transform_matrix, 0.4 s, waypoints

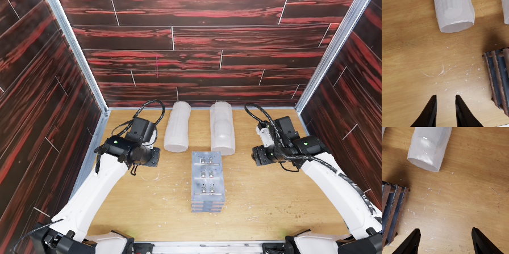R 294 -209 222, 46 12 -88, 25 -97 0, 62. L 282 210 226, 43 -8 -90, -20 -98 0, 20. Camera -111 57 890, 63 0 -78, 0 -100 -1
right matrix: 0.849 0.253 0.463 0.294 0.222 -0.968 0.120 -0.209 0.479 0.001 -0.878 0.222; gripper: 0.062
left matrix: 0.879 -0.198 0.435 0.282 -0.179 -0.980 -0.084 0.210 0.443 -0.004 -0.897 0.226; gripper: 0.020

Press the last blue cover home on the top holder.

right matrix: 0.848 0.254 0.465 0.294 0.223 -0.967 0.121 -0.209 0.480 0.001 -0.877 0.223
left matrix: 0.844 -0.262 0.469 0.297 -0.228 -0.965 -0.128 0.215 0.486 0.001 -0.874 0.223
